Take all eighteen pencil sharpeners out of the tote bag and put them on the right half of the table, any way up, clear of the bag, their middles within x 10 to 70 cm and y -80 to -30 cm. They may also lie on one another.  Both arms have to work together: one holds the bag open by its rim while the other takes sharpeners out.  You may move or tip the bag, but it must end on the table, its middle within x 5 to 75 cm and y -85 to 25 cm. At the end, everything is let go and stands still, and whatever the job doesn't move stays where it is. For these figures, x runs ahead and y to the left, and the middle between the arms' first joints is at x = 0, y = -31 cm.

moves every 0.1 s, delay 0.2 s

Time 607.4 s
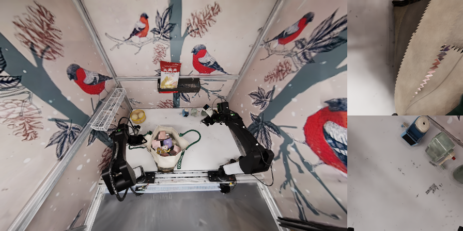C550 R564658380463574556573485567088 L446680339553581526584446497011

R448470480505476503500
R449476481504476503500
R448480482503476504500
R448482482504476504500
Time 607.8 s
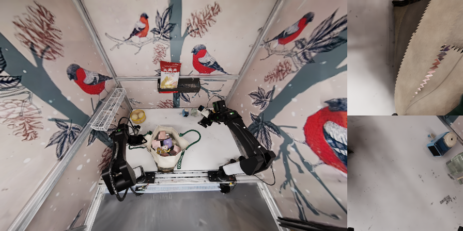C550 R553652372456576548558483580088 L446680339553581526584446497011

R445485481504475504500
R444487480504475505500
R444488481504475506500
R444489480504475506500
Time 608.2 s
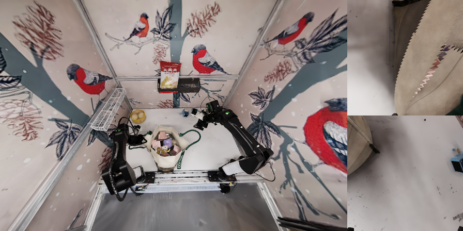C550 R541651365450578537540483590088 L446680339553581526584446497011

R447488481504477506500
R446487481505477507500
R446488480504477507500
R446488480504477507500
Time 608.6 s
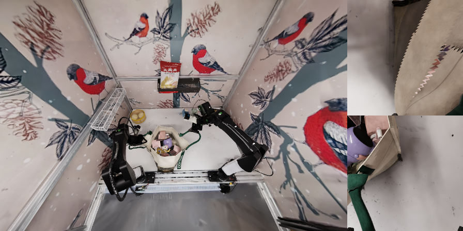C550 R529653358446580526520483596088 L446680339553581526584446497011

R444489479503477507500
R444489478503477508500
R446489478503478508500
R456488483502482508500
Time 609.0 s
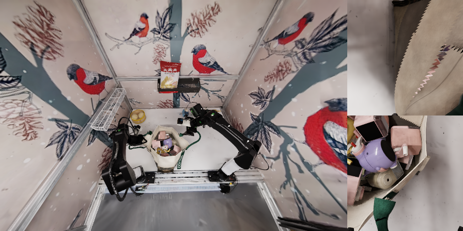C550 R517654351444581516501482598088 L446680339553581526584446497011

R461487486502484508500
R464487487501486509500
R463487486501486509500
R465488486501487509500
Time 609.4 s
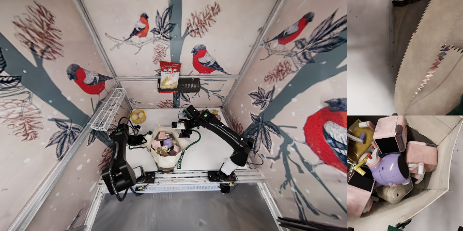C550 R508655347443582509487481597088 L446680339553581526584446497011

R467487488501488509500
R470487489500490509500
R471487490500490509500
R472487490500491509500
